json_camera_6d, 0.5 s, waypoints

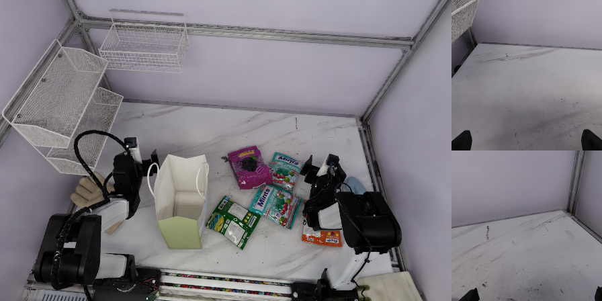R 354 43 972, 34 -70 63, 94 30 -17, 93. L -297 9 951, -5 -60 80, 100 -2 4, 91. Camera 942, 2 -55 -84
{"right": {"position": [0.354, 0.043, 0.972], "rotation": [0.073, -0.648, -0.758, 0.938, 0.304, -0.169], "gripper": 0.093}, "left": {"position": [-0.297, 0.009, 0.951], "rotation": [0.005, -0.803, -0.596, 0.999, -0.025, 0.041], "gripper": 0.091}}

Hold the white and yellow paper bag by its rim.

{"right": {"position": [0.354, 0.043, 0.972], "rotation": [0.073, -0.648, -0.758, 0.938, 0.304, -0.169], "gripper": 0.093}, "left": {"position": [-0.277, -0.037, 0.857], "rotation": [-0.279, -0.857, -0.434, 0.944, -0.162, -0.287], "gripper": 0.072}}
